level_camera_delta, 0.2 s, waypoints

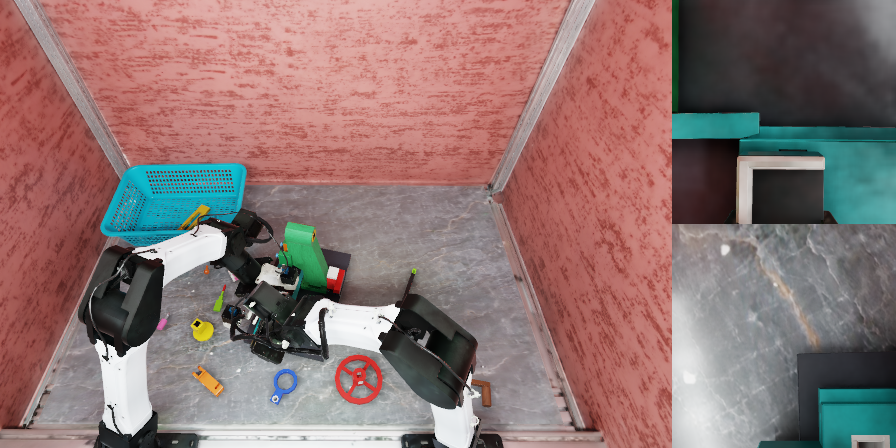R -162 829 330, -50 86 13, 25 1 97, 22. L -146 839 455, 46 88 -12, -24 -1 -97, 33. Camera 882, 1 78 63, 100 -1 0

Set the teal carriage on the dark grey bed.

R502502498499498499495 L497499501500500500513
